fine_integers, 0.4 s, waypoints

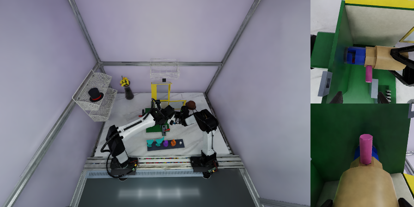R 375 -13 122, 16 99 -4, 17 1 98, 65. L 298 50 230, 69 9 -72, 13 -99 1, 37. Camera -126 80 892, 62 -2 -78, -2 -100 1
37500,-1291,12157,-3754,-22274,-21781,6500,29758,4986,23046,-28671,-1935,-11566,3704

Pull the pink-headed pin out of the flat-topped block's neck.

37499,-1294,12170,-3783,-22273,-21756,5204,29618,3807,20063,-28998,-911,-10946,3596
